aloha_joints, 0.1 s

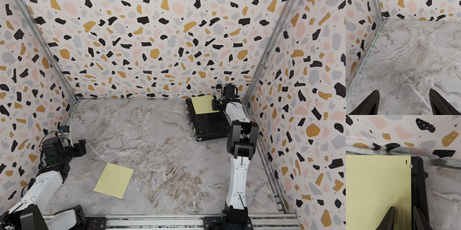R joints -6 141 120 -27 -11 -12, 637 -341 82, 68 11 -72, 16 -99 0, 24. L joints 17 63 27 5 8 6, 329 384 135, 85 12 -52, 14 -99 0, 70. Camera -125 -54 887, 64 -2 -77, -1 -100 2
[0.300, 1.099, 0.468, 0.084, 0.135, 0.106, 0.68, -0.106, 2.464, 2.091, -0.467, -0.187, -0.201, 0.24]

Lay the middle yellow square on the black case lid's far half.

[0.300, 1.099, 0.468, 0.084, 0.135, 0.106, 0.68, -0.102, 2.432, 2.117, -0.516, -0.186, -0.197, 0.26]
